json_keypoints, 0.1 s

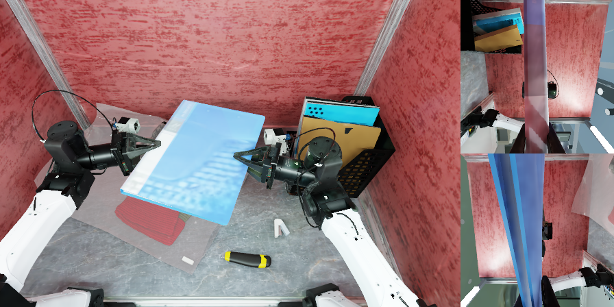R 264 -87 382, 30 95 -1, 0 -1 -100, 7. L 297 111 381, 22 -98 0, 1 0 100, 20. Camera -127 -60 872, 64 -1 -77, 0 -100 1
{"right": {"points": [228.7, -201.9, 383.2, 264.2, -87.2, 395.8, 264.3, -87.5, 368.6]}, "left": {"points": [270.8, 228.5, 381.0, 297.2, 111.5, 401.3, 296.7, 111.3, 361.2]}}

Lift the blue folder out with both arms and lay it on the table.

{"right": {"points": [229.5, -202.6, 386.6, 266.0, -88.3, 397.0, 266.3, -88.4, 377.0]}, "left": {"points": [270.1, 228.2, 381.0, 294.0, 110.7, 396.1, 294.4, 110.6, 367.8]}}
